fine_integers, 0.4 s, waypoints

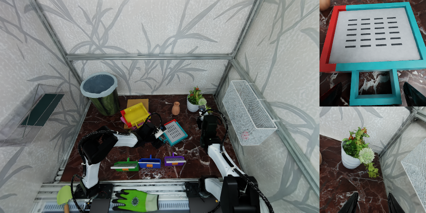R 370 -351 218, 91 -28 -31, -12 -88 45, 42. L 318 -71 26, 36 -63 -69, -88 -48 -2, 90. Camera -116 -58 893, 64 -1 -77, -1 -100 0
37006,-35148,21837,22140,2189,14944,4247,31845,-7060,2622,22149,-13201,9667,8999

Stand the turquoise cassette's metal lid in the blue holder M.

36072,-31620,20541,20534,7167,15873,4221,32407,-7029,6468,23167,-13516,8538,5056
